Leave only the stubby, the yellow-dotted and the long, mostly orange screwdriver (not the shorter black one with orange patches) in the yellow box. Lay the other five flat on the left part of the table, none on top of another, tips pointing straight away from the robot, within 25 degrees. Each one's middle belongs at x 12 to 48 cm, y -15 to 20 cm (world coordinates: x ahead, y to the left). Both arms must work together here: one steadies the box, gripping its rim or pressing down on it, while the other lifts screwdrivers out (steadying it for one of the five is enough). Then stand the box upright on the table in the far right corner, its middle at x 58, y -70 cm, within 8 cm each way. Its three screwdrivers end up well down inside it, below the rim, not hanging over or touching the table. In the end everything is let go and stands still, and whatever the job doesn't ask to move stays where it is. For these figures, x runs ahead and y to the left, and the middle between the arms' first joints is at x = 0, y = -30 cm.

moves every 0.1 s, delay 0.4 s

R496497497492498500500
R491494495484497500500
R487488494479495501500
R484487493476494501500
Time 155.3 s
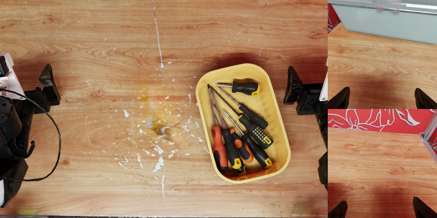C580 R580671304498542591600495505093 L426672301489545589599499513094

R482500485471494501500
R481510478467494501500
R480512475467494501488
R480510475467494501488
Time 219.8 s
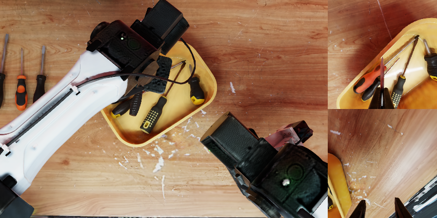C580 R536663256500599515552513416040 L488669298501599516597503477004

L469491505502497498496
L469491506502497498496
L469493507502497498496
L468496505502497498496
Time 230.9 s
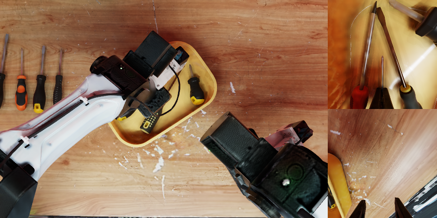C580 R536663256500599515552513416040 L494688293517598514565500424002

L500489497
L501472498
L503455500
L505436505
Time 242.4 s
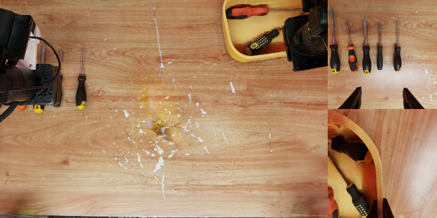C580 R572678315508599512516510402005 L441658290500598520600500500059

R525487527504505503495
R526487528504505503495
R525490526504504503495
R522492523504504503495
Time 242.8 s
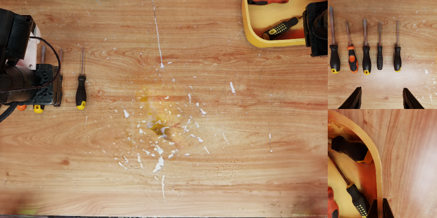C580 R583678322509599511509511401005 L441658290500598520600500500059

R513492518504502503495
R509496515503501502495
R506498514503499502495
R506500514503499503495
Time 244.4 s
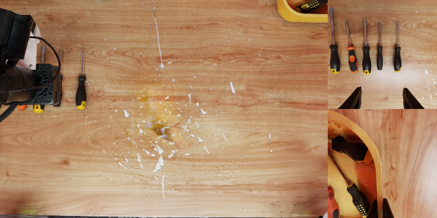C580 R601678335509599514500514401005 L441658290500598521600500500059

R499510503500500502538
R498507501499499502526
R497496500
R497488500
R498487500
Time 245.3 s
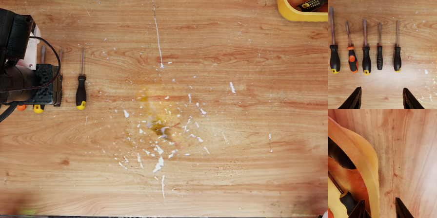C580 R601684336506599512500512401042 L441658290500598521600500500059

R500488502
R501490502
R501494502
hold
R501503500
R500503499
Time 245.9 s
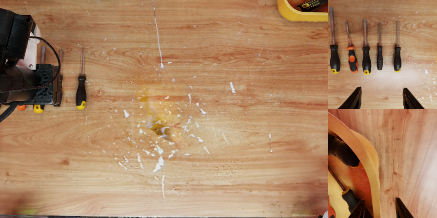C580 R601682336507599513500513401042 L441658290500598521600500500059

R500503500
R500503500
R501503499
R501503499
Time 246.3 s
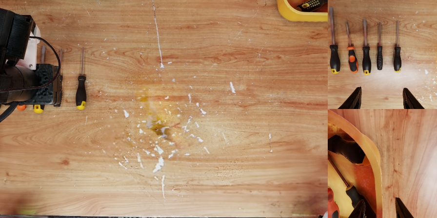C580 R601680336507599514500514401042 L441658290500598521600500500059

R501503499
R500503500
R500503500
R499489497
R498474495
R497460490
R497452486
R496455476500501500510
R496460469499501500510
R496467464499501500514
R497475463498501500509
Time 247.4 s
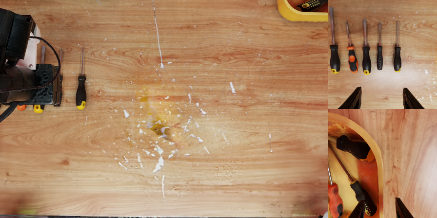C580 R601675336507599514500514401042 L441658290500598521600500500059

R498488474498500500505
R499495486
R500501495
R500504496
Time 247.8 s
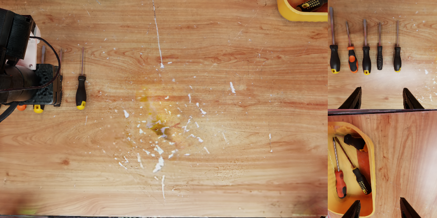C580 R599661328507599515500515401057 L441658290500598521600500500059

R500504496
R500504496
R500502497
hold
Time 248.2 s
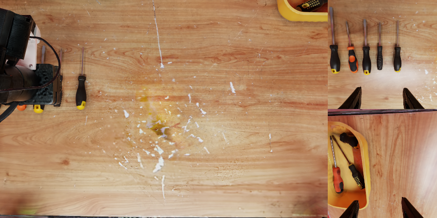C580 R599658324507599515501515401060 L441658290500598521600500500059

hold
R501498500
R501498500
R501498501
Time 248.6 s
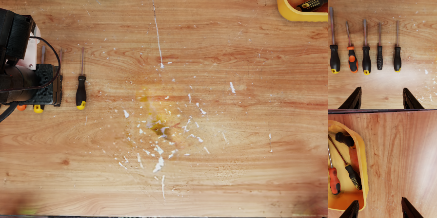C580 R599660323507599513501513401060 L441658290500598521600500500059

R501498501
hold
hold
hold
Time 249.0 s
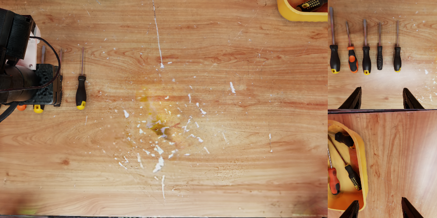C580 R599660323507599513501513401060 L441658290500598521600500500059

hold
hold
hold
hold
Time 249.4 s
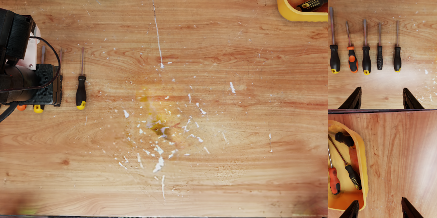C580 R599660323507599513501513401060 L441658290500598521600500500059

hold
hold
hold
hold
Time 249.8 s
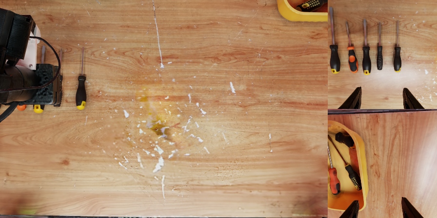C580 R599660323507599513501513401060 L441658290500598521600500500059

done
